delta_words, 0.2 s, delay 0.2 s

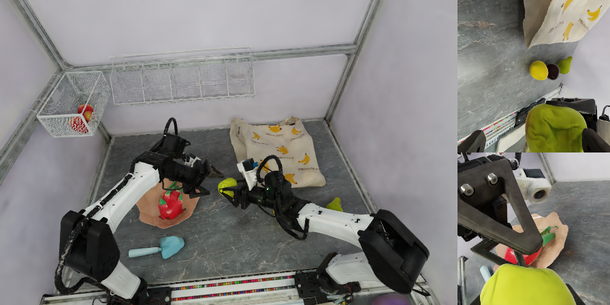R -25 677 397, -89 20 40, 45 49 75, 55. L -74 675 413, 76 65 7, 60 -73 33, 80. Camera 873, -2 78 63, 100 3 0

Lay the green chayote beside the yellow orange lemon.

R right 51 down 39 near 18 tipnear 4 cw 16 tipright 15 close 6 L left 5 up 17 near 12 cw 1 tipright 1
